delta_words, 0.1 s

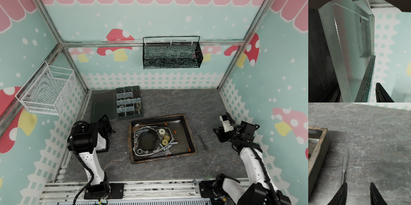R 393 745 386, -22 65 73, 96 2 28, 34. L -326 847 511, -17 31 94, -6 -95 30, 51. Camera 886, 1 79 62, 100 -1 0

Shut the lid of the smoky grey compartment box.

R tipaway 0 open 1 L left 1 down 8 away 1 tipnear 2 open 1
